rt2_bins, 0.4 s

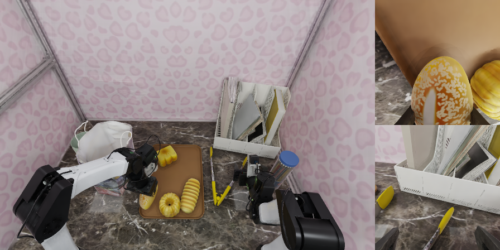R 375 -322 97, 97 1 -25, 3 -100 7, 93. L 262 105 53, -3 -17 -99, -30 -94 17, 53. Camera -91 -45 810, 71 -1 -71, 0 -100 2

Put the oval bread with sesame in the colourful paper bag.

0 128 128 128 128 128 128 0 119 133 205 135 101 120 222
